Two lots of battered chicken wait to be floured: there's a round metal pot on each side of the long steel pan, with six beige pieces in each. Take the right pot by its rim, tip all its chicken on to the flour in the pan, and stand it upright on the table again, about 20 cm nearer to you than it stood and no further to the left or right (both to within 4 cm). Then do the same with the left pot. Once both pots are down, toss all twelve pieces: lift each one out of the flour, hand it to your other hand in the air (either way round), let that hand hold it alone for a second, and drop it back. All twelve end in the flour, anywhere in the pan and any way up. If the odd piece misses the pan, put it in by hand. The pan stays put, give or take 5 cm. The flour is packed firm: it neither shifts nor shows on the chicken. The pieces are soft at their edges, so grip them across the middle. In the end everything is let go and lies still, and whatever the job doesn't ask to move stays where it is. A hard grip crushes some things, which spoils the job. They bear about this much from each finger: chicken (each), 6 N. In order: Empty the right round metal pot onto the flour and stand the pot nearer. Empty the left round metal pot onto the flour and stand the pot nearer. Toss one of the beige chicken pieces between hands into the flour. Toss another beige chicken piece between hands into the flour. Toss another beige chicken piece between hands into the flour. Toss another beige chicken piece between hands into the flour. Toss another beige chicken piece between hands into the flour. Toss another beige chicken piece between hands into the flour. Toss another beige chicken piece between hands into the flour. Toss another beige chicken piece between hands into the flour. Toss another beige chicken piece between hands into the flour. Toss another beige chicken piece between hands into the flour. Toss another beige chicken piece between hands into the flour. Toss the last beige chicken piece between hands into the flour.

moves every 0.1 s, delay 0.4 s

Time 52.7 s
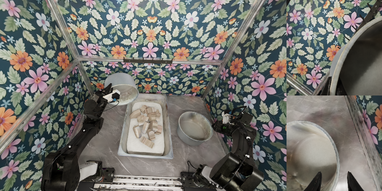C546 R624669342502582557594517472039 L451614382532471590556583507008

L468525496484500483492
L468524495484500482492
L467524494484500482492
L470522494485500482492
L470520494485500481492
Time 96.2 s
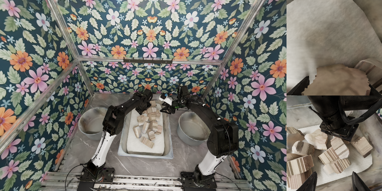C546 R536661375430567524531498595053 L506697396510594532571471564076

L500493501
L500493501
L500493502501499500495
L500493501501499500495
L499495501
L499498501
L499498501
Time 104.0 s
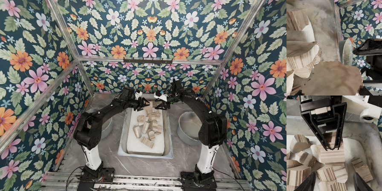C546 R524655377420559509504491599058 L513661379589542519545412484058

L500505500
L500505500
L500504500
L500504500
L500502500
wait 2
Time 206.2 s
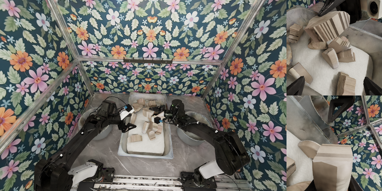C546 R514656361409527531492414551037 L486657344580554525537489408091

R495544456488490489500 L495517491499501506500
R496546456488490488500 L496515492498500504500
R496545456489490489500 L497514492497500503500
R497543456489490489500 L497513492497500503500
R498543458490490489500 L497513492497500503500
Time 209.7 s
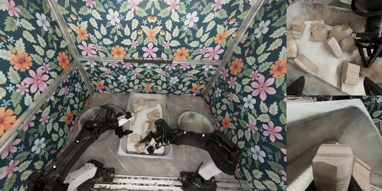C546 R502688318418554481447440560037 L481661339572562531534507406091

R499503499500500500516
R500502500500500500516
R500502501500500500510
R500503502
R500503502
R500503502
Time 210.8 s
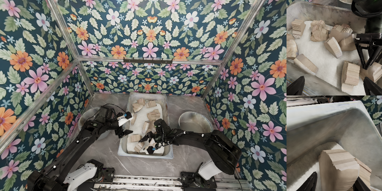C546 R501688317418553480446440559053 L481661339572562531534507406091

R523464503498504498500
R517464503499503499500
R513465502497508498500
R513473500493513495500
R514476500490520493500
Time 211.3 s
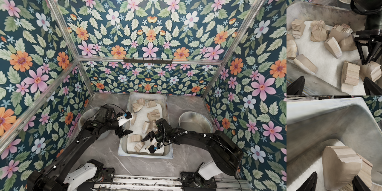C546 R505687318419555481446442561053 L481661339572562531534507406091

R513476504490525492500
R513479506490528491500
R513483506489529490500
R514484507489529490500
R515482508489530490500
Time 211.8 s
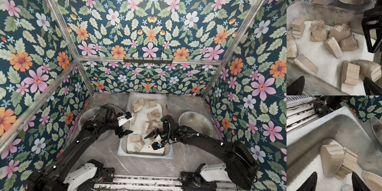C546 R510675318418556487453447570053 L481661339572562531534507406091

R516480508490530491500
R517480508490531491500
R519482507491531491500
R520483507491531491500
R521484506491531491500
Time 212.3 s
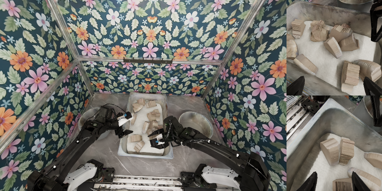C546 R514671317423563501468461586053 L481661339572562531534507406091

R523484506491531491500
R524484505492531491500
R525485504492531491500
R526486503493531492500
R526487503493532492500
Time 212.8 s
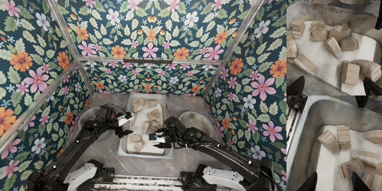C546 R519666317434574515496477597053 L481661339572562531534507406091

R525489503494532493500
R522490504495532494500
R513497507498532497500
R505502510500533500500
R497507513504533503500
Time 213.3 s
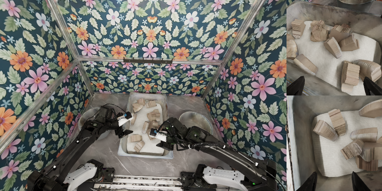C546 R525663316450583523525489596053 L481661339572562531534507406091

R492511517506534505500
R489513521508535506500
R487511525510536508500
R487508527511535510500
R490505526511532510500
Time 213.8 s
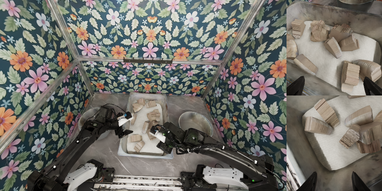C546 R526666314462587531553493585053 L481661339572562531534507406091

R492500524511527510500
R494497522511524509500
R496496520510521508500
R497497518509518507500
R498498517509517506500
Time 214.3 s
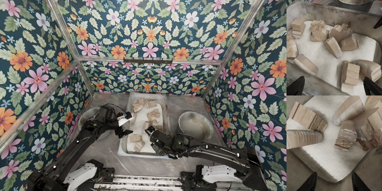C546 R522675318473585545578491562053 L481661339572562531534507406091

R499497515509514505500
R499497515509514504500
R500496515508514504500
R500495513508511504500
R500492512508508504500
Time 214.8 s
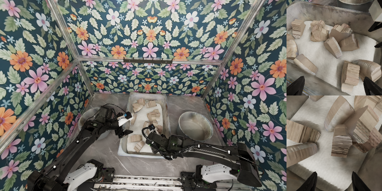C546 R520678322479582553588493546053 L481661339572562531534507406091

R500489510508506504500
R501490509507505503500
R502490509507505502500
R502491508507504501500
R502491507506504501500
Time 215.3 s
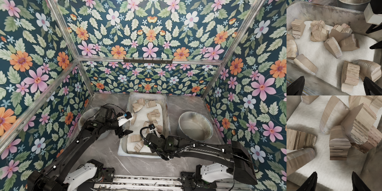C546 R519680324482581556592494538053 L481661339572562531534507406091

R502493506505503501500
R502495504503502501500
R501496502
R501497500
R500498500
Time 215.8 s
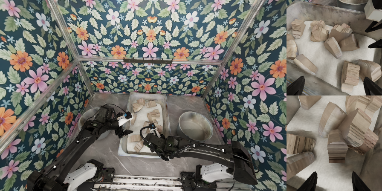C546 R519679325483578560593493536053 L481661339572562531534507406091

hold
hold
hold
hold
R500500499500499500505
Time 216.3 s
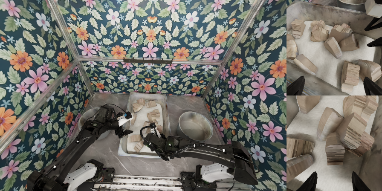C546 R520677326484576562594493534053 L481661339572562531534507406091

R500500499500499500505
hold
hold
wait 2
R499502501499499500491
R499502501498499500491
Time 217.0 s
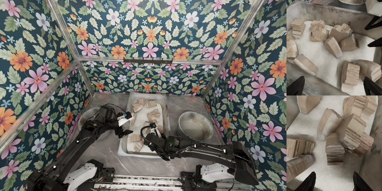C546 R520677326483576563594493534058 L481661339572562531534507406091

R498507508494499500495
R496512513490498500500
R495514514491498500500
R491513510492497500500
R487515509495496501500
R486517512497497502500
R487519514498498501500
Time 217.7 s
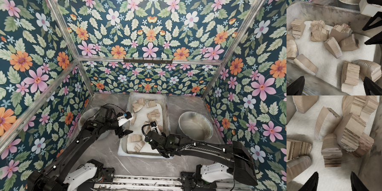C546 R521679329484579559594494533049 L481661339572562531534507406091

R491515510
R493515507
R494514507
R495516507
R495517506
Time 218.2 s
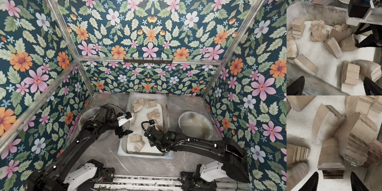C546 R519685333483581556594496535049 L481661339572562531534507406091

R496516505
R496513505
R496513505
R496513505
R497512504
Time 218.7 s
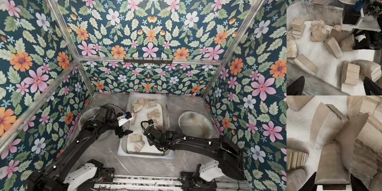C546 R518688336482581556593496536049 L481661339572562531534507406091

R498510502
R499509501
R499508500
R500508500
R500508500
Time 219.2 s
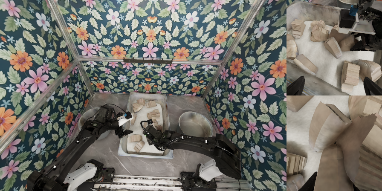C546 R517690337482581556593496536049 L481661339572562531534507406091

R500507500
R500505499
R500502500
R500501500
hold
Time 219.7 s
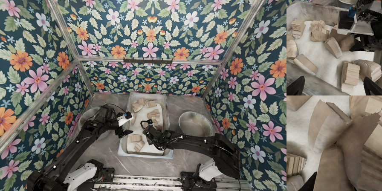C546 R517691338482581555593496536049 L481661339572562531534507406091

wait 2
R501500500
R503500501
R503500501
R502499501
R500498500500500501491
R499497500501500501491
R499497500501500501495
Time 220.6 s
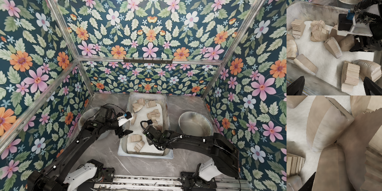C546 R517692337482582554593496536049 L481661339572562531534507406091

R499497500
R499497500
R500497500
R500497501500500501495
R500497501500500501495
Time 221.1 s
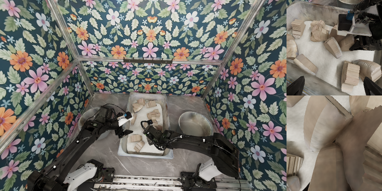C546 R518693338482582554593496536041 L481661339572562531534507406091

R500497500
R500497500
R500497500
R500498500
R500498501
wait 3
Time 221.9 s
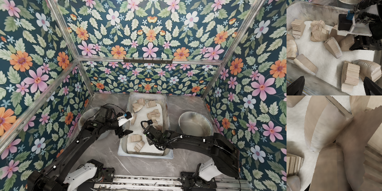C546 R517693337482582554593497537037 L481661339572562531534507406091

R499496499 L501499501501501500500
R497493498 L502498501
R494483495 L505496503502502500500
R491473493500500501500 L507494504503503500500
R488460494498500507500 L510492505504504499500
R488453496496500512500 L511490507506505499500
R492451498492499516500 L512487508507505498500
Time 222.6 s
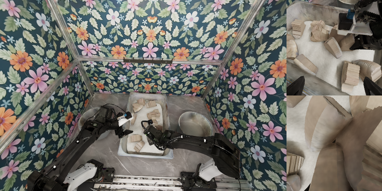C546 R518692337482582554593497537037 L481661339572562531534507406091

R494453500489498518500 L513485508507505498500
R495467500491498514500 L511487507506505498500
R493468498490496515500 L512487507506505498500
R490465497488495517500 L512488507506505498500
R490469498490495515500 L511489505505504498500
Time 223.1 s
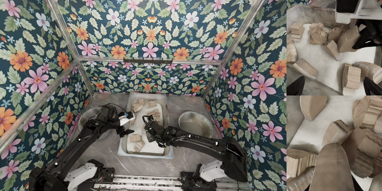C546 R515677337472581551592508538037 L484661340574561529530509405091

R489460501491495517500 L511489506506504498500
R488457499490494519500 L512489507506504498500
R488465498491495516500 L511490506505504498500
R488460500491495518500 L512491506505504498500
R487457499490494520500 L513490507506505498500
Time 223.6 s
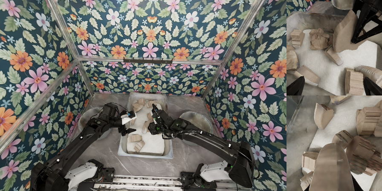C546 R515665339457579543589529536037 L487659342576559529526513404091

R488463498491494517500 L511490506506504498500
R487460504491495518500 L512491507506504498490
R485460505490494518500 L513491507507505498490
R485468504491494515500 L511492506505504498494
R484483509492495512500 L512494506505504498500
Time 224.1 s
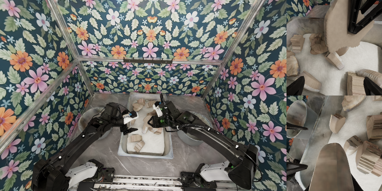C546 R514652342440572535580549535037 L490659343578557528523516404091

R483499509492495509500 L513493506506505498500
R484518510494496507500 L515495506507505498500
R486527511497497506500 L514496506506505498500
R487529508499497506500 L512496505506504498500
R488527506499497505500 L510498505505504499500
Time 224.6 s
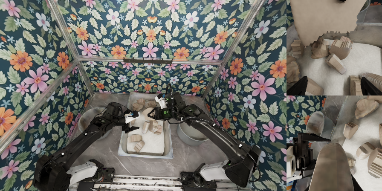C546 R513641345428563529569564533037 L493659344579554527520519404082

R488519507501498506500 L509499504504504499500
R488516507502498505500 L507501503503503499500
R489515506501498505500 L507501502502503499500
R489511506501498504500 L506501501502503499500
R490510505501498504500 L506502500
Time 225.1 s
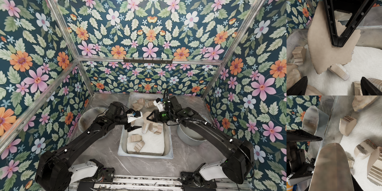C546 R512653347427564524568567530037 L497658346581551527516524404082

R490507505500498504500 L505503500
R491508504500498503500 L505503499
R491508503500498503500 L504504500
R492510503499498503500 L504504500501502500500
R492512503499498503500 L504505500
